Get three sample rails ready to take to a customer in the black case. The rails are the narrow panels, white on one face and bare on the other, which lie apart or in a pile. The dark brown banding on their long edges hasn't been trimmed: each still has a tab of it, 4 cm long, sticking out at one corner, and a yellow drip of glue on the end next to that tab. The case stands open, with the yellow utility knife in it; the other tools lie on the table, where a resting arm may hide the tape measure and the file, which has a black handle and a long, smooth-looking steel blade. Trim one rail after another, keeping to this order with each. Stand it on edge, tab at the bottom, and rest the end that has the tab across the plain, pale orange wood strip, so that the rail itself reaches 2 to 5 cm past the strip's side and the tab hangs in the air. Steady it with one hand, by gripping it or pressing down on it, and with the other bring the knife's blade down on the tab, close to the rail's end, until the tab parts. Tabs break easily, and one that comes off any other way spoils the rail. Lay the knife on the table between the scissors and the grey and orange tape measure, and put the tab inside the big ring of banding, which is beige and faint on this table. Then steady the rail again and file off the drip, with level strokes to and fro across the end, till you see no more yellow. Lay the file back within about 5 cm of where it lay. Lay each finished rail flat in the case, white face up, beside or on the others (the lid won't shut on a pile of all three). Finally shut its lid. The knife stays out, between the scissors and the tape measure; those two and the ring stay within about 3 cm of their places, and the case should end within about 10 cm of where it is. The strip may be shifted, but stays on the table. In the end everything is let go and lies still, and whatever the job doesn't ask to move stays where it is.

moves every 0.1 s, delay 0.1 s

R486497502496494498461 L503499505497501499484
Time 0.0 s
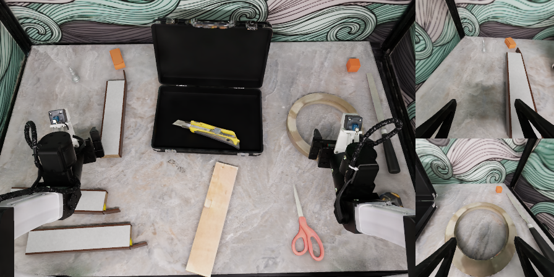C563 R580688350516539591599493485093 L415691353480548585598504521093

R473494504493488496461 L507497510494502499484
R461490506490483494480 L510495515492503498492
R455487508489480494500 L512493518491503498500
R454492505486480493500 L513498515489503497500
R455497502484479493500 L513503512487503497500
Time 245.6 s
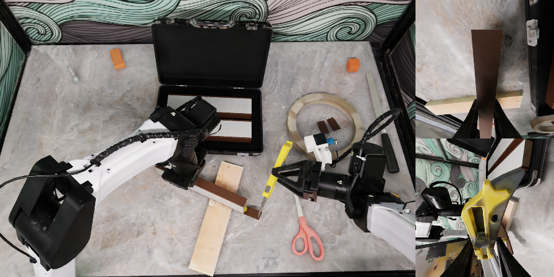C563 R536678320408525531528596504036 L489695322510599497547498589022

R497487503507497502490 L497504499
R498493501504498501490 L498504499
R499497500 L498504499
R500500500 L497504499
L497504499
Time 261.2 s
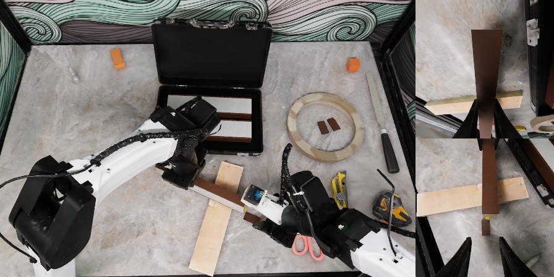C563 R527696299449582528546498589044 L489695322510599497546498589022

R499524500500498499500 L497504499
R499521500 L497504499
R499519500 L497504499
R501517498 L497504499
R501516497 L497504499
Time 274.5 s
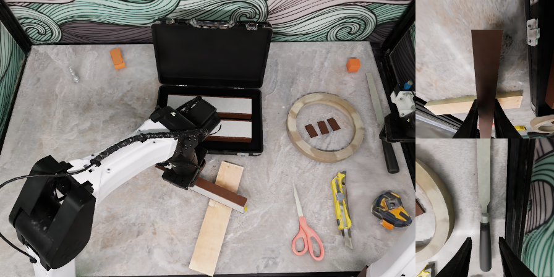C563 R622703353503598521600498496043 L489695322510599497546498589022

R499515499 L497504499
R498515498 L497504499
R498516497 L497504499
R498515497 L497504499
R498512497 L497504499
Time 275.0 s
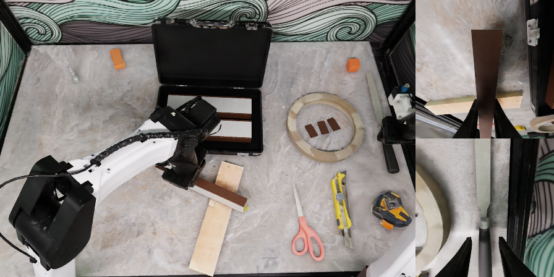C563 R622706354503598521600498496043 L489695322510599497546498589022

R498509497 L497504499
R498507497 L497504499
R497507496 L497504500
R497507496 L496504500
R498506496 L497504500
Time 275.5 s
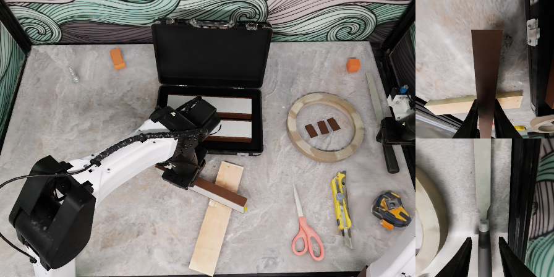C563 R622708353503598521600498496043 L489695322510599497546498589022

R499503499 L497504499
L497504499
L497504499
L497504499
L497504499
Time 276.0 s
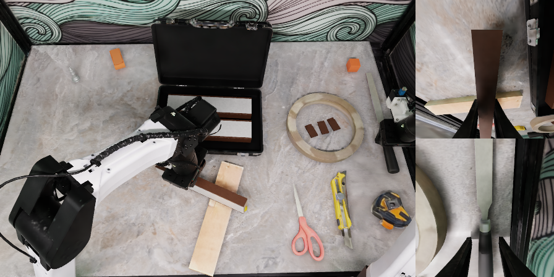C563 R622708353503598521600498496043 L489695322510599497546498589022

R499500499499500501460 L497504499
R499500499499500501460 L497504499
R498477499499500501479 L497504499
R498453499500500500480 L497504499
R494440495500501500480 L497504499
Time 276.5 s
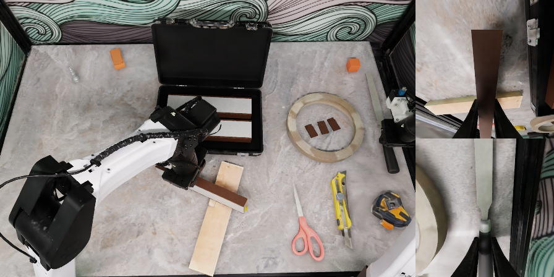C563 R621708352502598519600499497020 L489695322510599497546498589022

R491432493502502499480 L497504499
R484438487504503498490 L497504499
R478447483504504498490 L497504499
R470463478504504497490 L497504499
R465477473502505498490 L497504499
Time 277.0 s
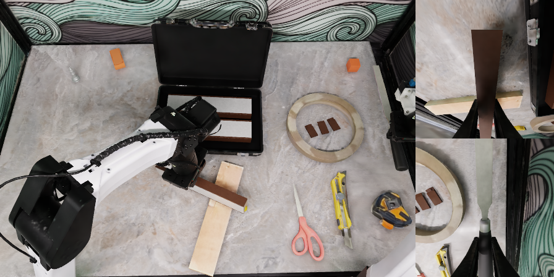C563 R615691347501598519600500493020 L489695322510599497546498589022

R465484472502506497490 L497504499
R469483476503506496490 L497504499
R471482480505507495490 L497504500
R472481481506507495490 L496504499
R472483480507508495490 L497504499
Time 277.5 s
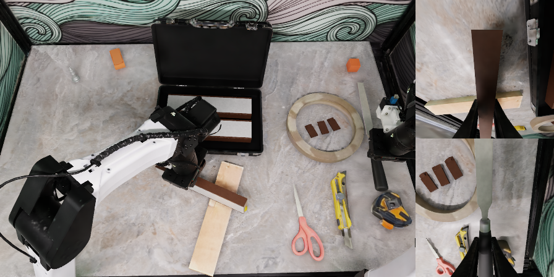C563 R599691333501599514599500489020 L489695322510599497546498589022

R472484479506508496490 L497504499
R472485480506508496490 L497504499
R472485480506508496490 L497504499
R472487478505508496490 L497504499
R472487477505509496490 L497504499
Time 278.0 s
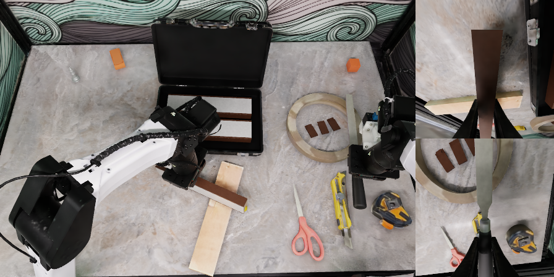C563 R586690323503599515599499484020 L489695322510599497546498589022

R472488476505509496490 L497504499
R472489475504510496490 L497504499
R473490474504510496490 L497504499
R474491474504511497490 L497504500
R474491473504511497490 L496504500
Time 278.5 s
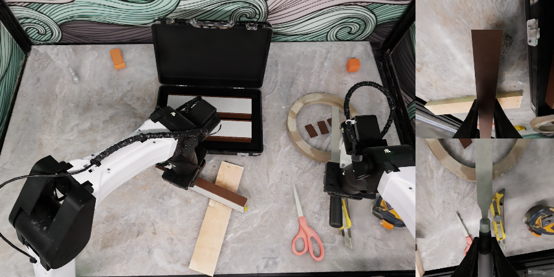C563 R572689313505599516598498479020 L489695322510599497546498589022

R474491473504511497490 L497504499
R474491473503511497490 L497504499
R475492472503512496490 L497504499
R476493472504513496490 L497504499
R477493472504513497490 L497504499
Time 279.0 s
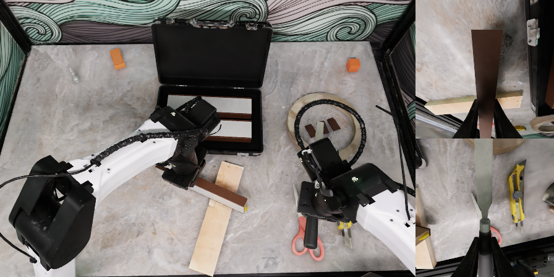C563 R557688301507599515597497475020 L489695322510599497546498589022

R478493473504514497490 L497504499
R478492474505514497490 L497504499
R476492475505513497490 L497504499
R475492476505513497490 L497504499
R474490479506513498490 L497504499
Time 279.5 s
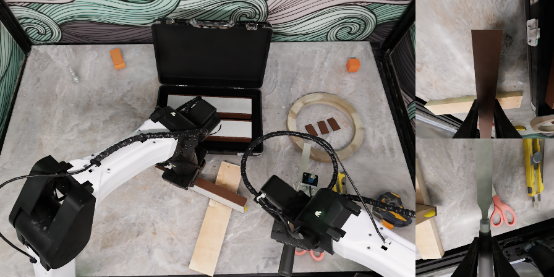C563 R542690286510599512595494468020 L489695322510599497546498589022

R472488480507513499490 L497504499
R472488482507513499490 L497504499
R472490482506513499490 L496504499
R472495487506511499490 L496504500
R472499491506510500490 L497504499
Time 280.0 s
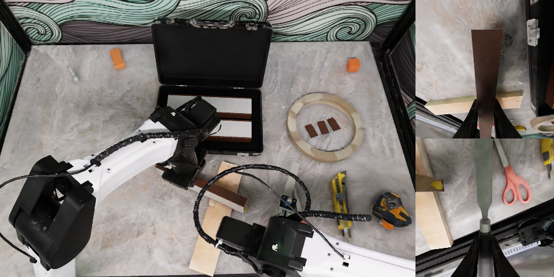C563 R530690277513598512592493461020 L489695322510599497546498589022

R474504499505508500490 L497504499
R474506505505506502490 L497504499
R477505508505504503490 L497504499
R479504509505502503490 L497504499
R481501508505501503490 L497504499
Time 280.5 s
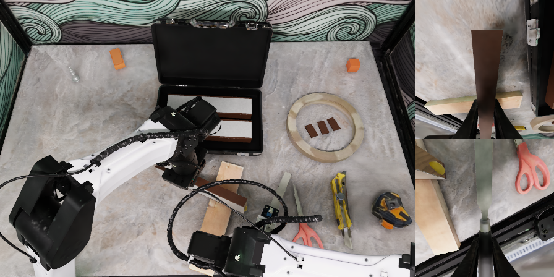C563 R521696275516598511588490454020 L489695322510599497546498589022

R483500508505500503490 L497504499
R486498508505500503490 L497504499
R488496507505499502490 L497504499
R489496507504499502490 L497504500
R489496507504499502490 L497504499
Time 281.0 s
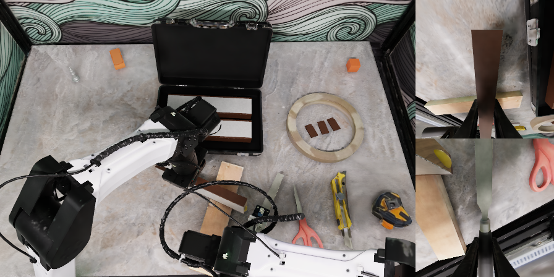C563 R517700277515598512588492453020 L489695322510599497546498589022

R489497507504499501490 L497504499
R491495507504499501490 L497504499
R493492506504499501490 L497504500
R495490505504499501490 L496504499
R496490505504499501490 L497504499
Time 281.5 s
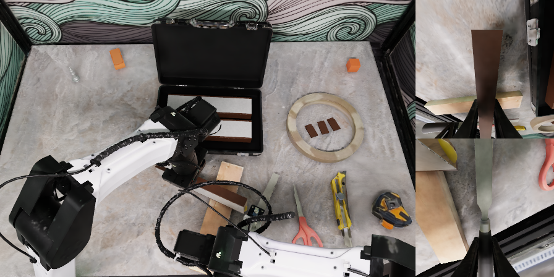C563 R515701277515598512588492453020 L489695322510599497546498589022

R497490505504499501490 L497504499
R497490505504499501490 L497504499
R498491505504499501490 L497504499
R501493504504499500490 L497504499
R503494502 L497504499
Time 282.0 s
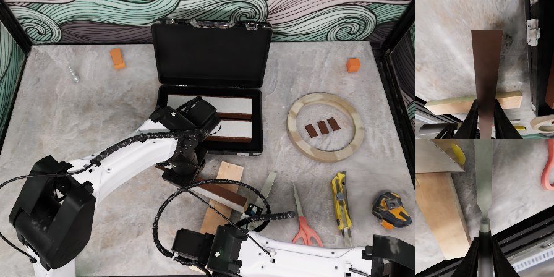C563 R514700278514598513588494453020 L489695322510599497546498589022

R502495501 L497504499
R501496501 L497504500
R500498501 L497504500
L497504499
L497504499
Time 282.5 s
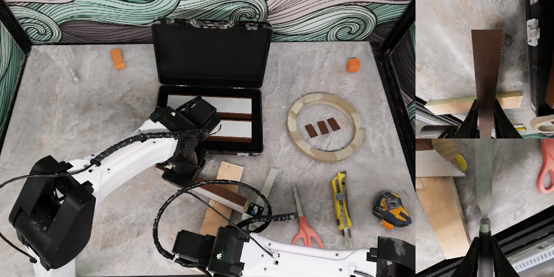C563 R514699278514598516588494454020 L489695322510599497546498589022

L497504499
R493502504 L497504500
R487504508 L497504500
R482506510 L497504499
R482510509 L497504499
R484511500 L497504500
R480510492 L497504500
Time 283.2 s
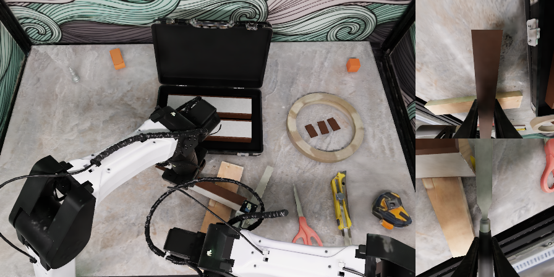C563 R511698280516597516588493453020 L489695322510599497546498589022

R478509486499499503490 L497504499
R475509481498498504490 L497504499
R475508481498498504490 L497504499
R476508483498499504490 L497504499
R482509494497499505490 L497504499
